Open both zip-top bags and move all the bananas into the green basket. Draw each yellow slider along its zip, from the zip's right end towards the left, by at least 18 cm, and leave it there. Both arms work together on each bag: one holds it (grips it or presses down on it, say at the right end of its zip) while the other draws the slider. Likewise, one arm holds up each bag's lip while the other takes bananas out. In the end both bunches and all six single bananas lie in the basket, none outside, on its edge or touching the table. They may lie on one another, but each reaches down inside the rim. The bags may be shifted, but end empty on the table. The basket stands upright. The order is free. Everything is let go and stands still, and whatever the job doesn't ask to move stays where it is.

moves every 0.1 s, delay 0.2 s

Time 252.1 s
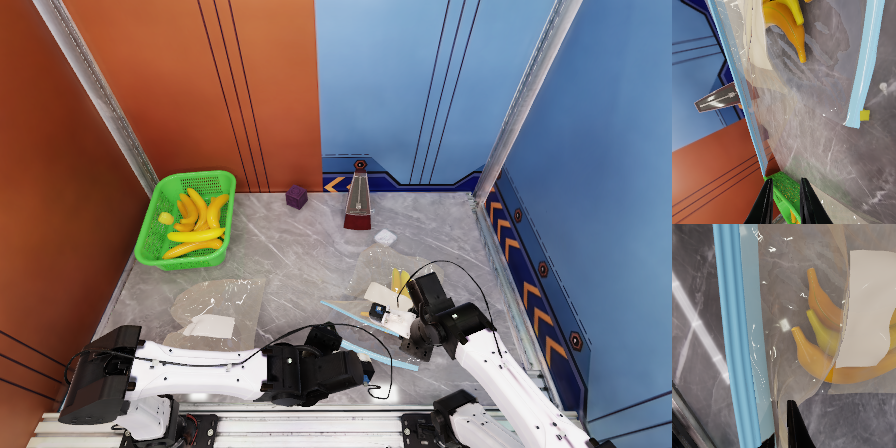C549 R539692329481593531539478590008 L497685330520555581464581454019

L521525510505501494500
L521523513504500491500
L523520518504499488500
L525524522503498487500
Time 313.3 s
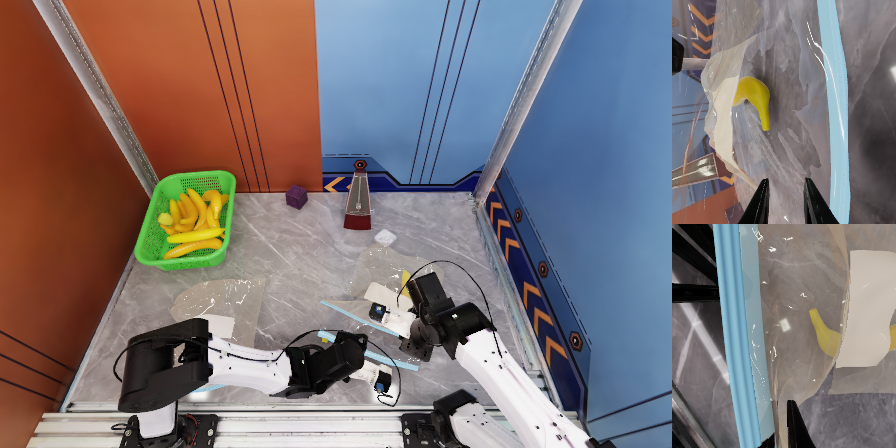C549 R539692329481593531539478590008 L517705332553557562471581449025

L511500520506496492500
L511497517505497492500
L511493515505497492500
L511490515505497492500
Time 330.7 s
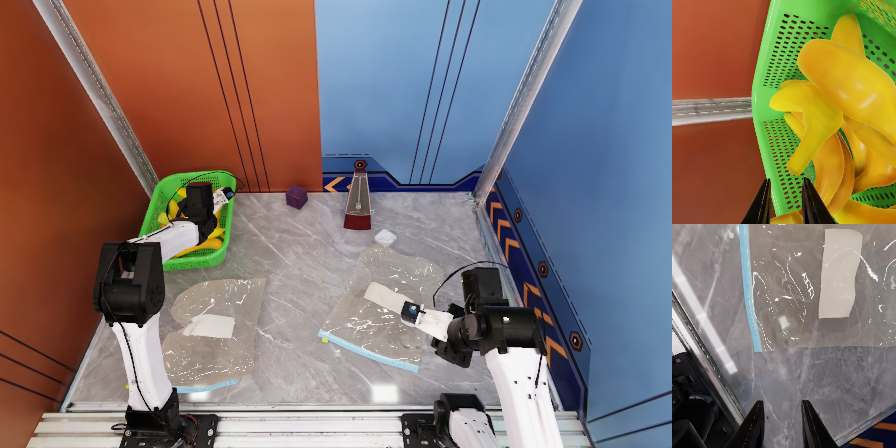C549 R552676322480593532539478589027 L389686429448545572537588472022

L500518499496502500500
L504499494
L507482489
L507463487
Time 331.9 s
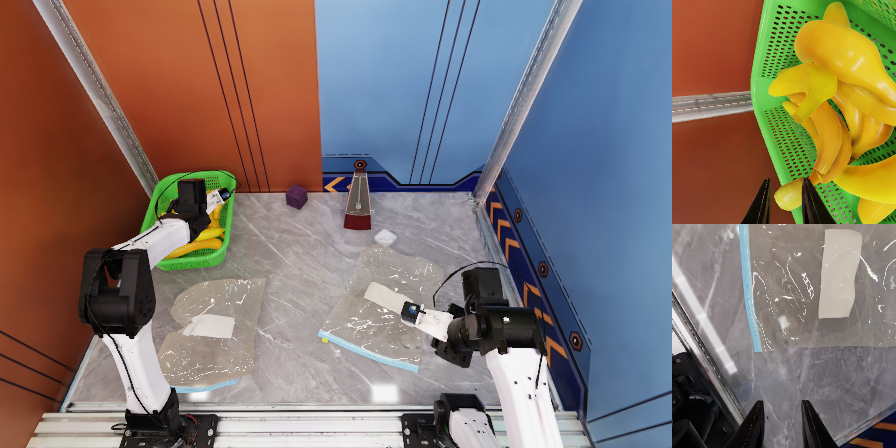C549 R552676322480593532539478589027 L389677422450551570537586464022

L512458488503498500500
L511457488504498500500
L509456490505498500500
L506459490506498500500
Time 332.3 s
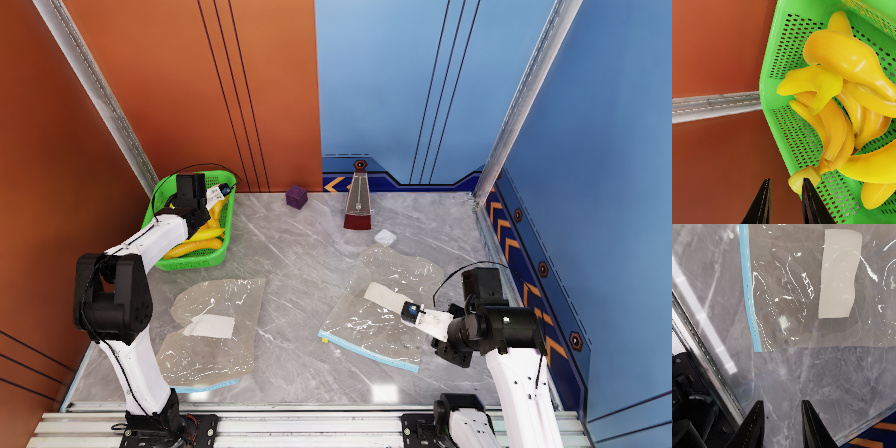C549 R552676322480593532539478589027 L392673421450552569536585462022

L506461491506497499500
L506462491505498499500
L506462492505498499500
L506461491506498500500
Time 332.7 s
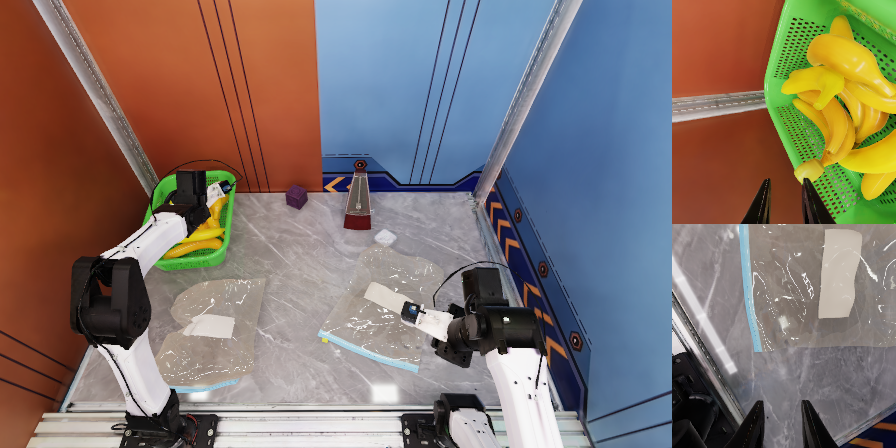C549 R552676322480593532539478589027 L393669419450552569536585462022

L505463492506498500500
L505466493506498500500
L503468495506498500500
L503469495506498499500
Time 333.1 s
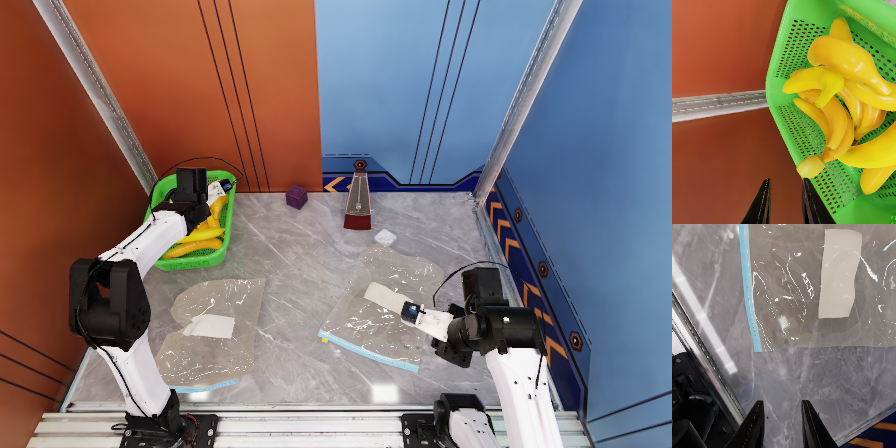C549 R552676322480593532539478589027 L394667418450552569536585462022

L503468496507498499500
L503468496507498499500
L502471496506498500500
L501480497504498500500
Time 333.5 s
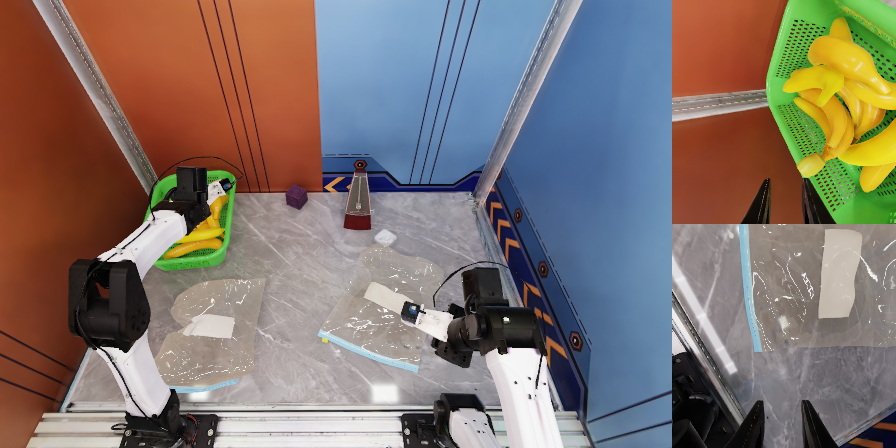C549 R552676322480593532539478589027 L395663418450550570537586465022

L500494498
L499505499
L500509500
L500508501
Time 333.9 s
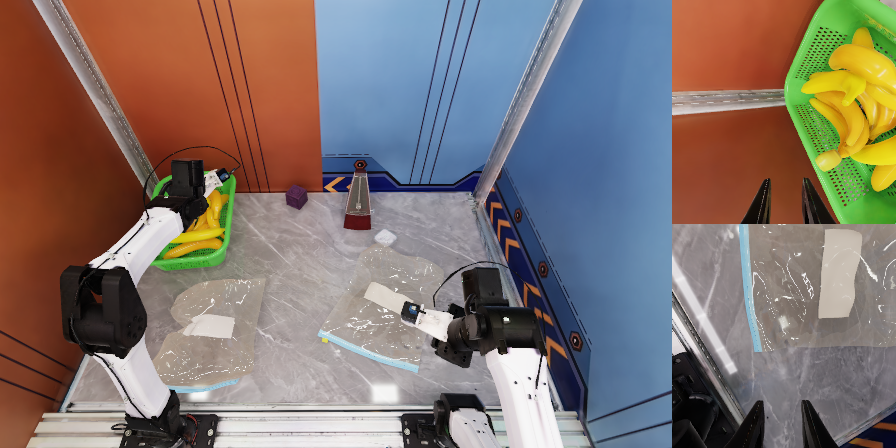C549 R552676322480593532539478589027 L395658417448548571537587469022

L500507501
L500506501
L500506501
L500506501
L501506501
L501506501
L500506501
L500506501
L500505501
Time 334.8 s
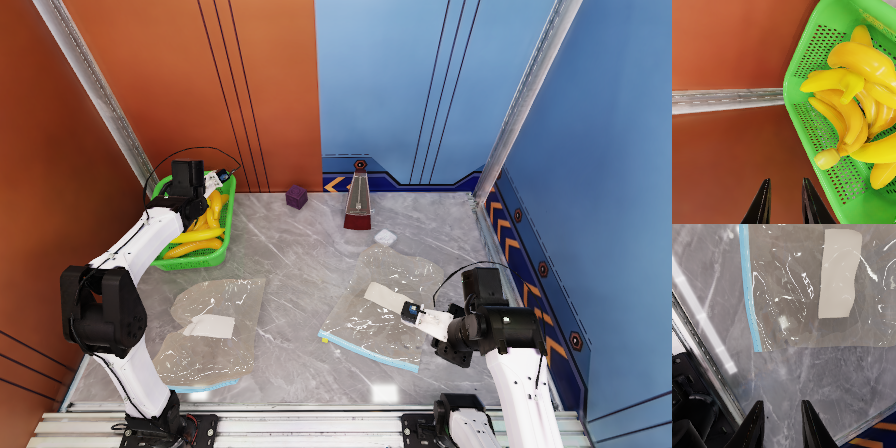C549 R552676322480593532539478589027 L395658417448548571537587468022

L500503500
hold
hold
hold
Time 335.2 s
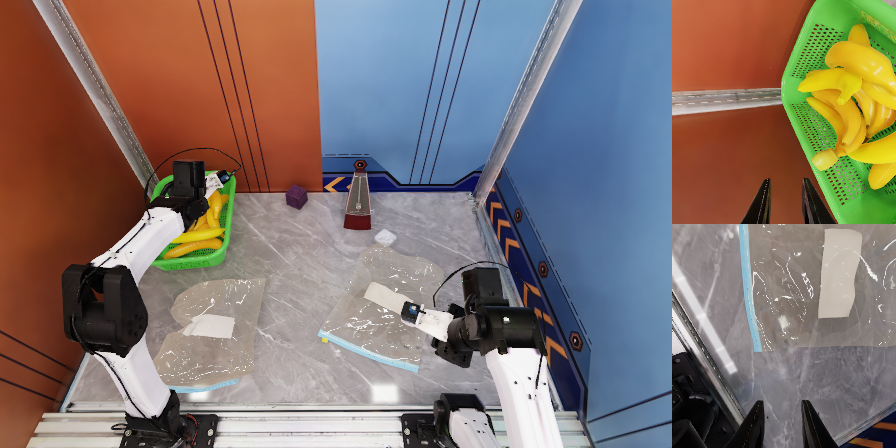C549 R552676322480593532539478589027 L395659417448549570537587467022

hold
hold
hold
hold
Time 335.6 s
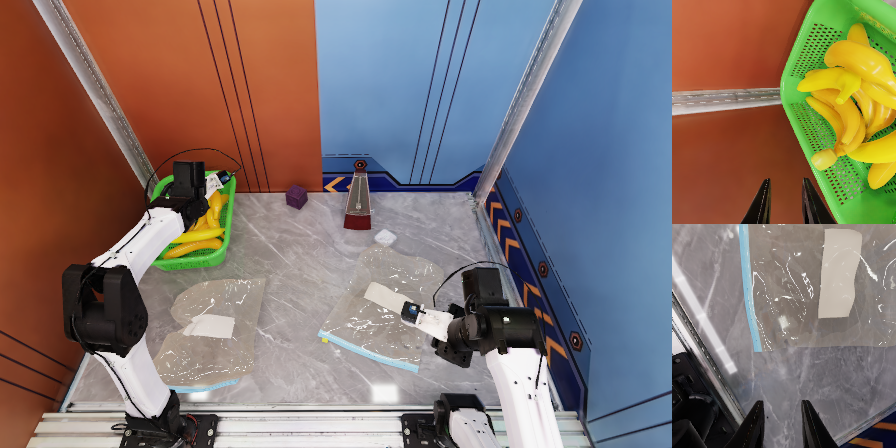C549 R552676322480593532539478589027 L395659417448549570537587467022

done
